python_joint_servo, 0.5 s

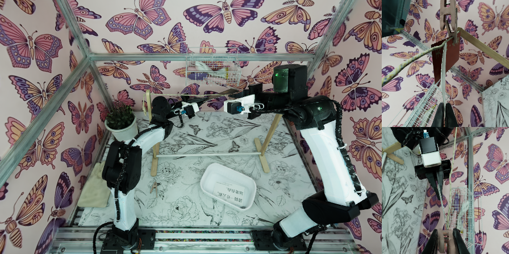R joints 24 92 126 -61 -22 -82, 343 -82 470, 60 68 -42, 51 9 86, 17. L joints -20 113 86 54 56 35, 441 -1 384, 19 -95 26, -50 -32 -81, 1. Camera -117 57 865, 65 0 -76, 1 -100 0
right.servo_j([0.421, 1.606, 2.205, -1.070, -0.382, -1.426])
right.gripper.move(0.017)
left.servo_j([-0.355, 1.973, 1.497, 0.935, 0.980, 0.604])
left.gripper.move(0.001)

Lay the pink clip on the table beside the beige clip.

right.servo_j([0.327, 1.435, 1.998, -1.081, -0.456, -1.501])
right.gripper.move(0.014)
left.servo_j([-0.374, 2.002, 1.453, 0.949, 0.940, 0.665])
left.gripper.move(0.000)
